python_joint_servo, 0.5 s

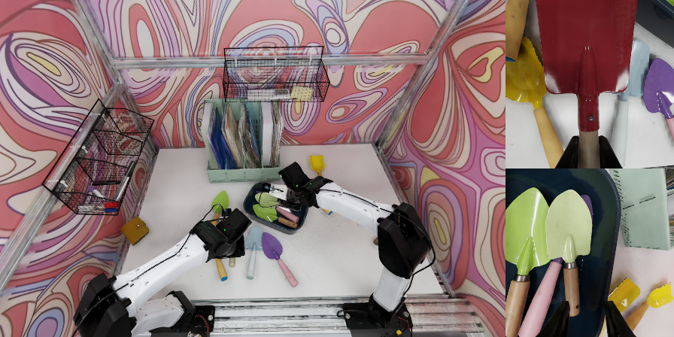R joints 37 106 79 -34 10 -43, 383 -55 105, 50 15 -85, 86 -26 45, 33. L joints -45 70 48 -52 -7 -46, 189 145 97, 28 -11 -95, 3 -99 12, 17. Camera -102 69 872, 63 1 -78, -1 -100 -2
right.servo_j([0.645, 1.846, 1.383, -0.590, 0.168, -0.758])
right.gripper.move(0.033)
left.servo_j([-0.778, 1.219, 0.844, -0.915, -0.117, -0.805])
left.gripper.move(0.017)

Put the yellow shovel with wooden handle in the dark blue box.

right.servo_j([0.607, 1.736, 1.358, -0.823, 0.264, -0.426])
right.gripper.move(0.041)
left.servo_j([-0.810, 1.341, 1.116, -1.134, -0.122, -0.987])
left.gripper.move(0.003)
